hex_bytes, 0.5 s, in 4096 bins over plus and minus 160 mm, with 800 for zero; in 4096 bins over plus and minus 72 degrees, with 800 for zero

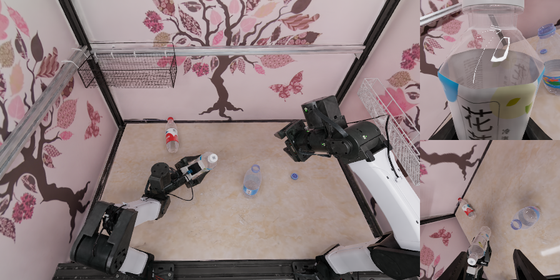R 220 513 435, -30 73 61, 54 66 -52, 55. L -37 691 472, 78 9 62, 50 51 -70, 59. Camera 874, -1 76 65, 100 1 0

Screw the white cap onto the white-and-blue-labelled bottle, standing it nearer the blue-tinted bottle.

89F87381C7CE8173A96706C28977E373B851619CCB
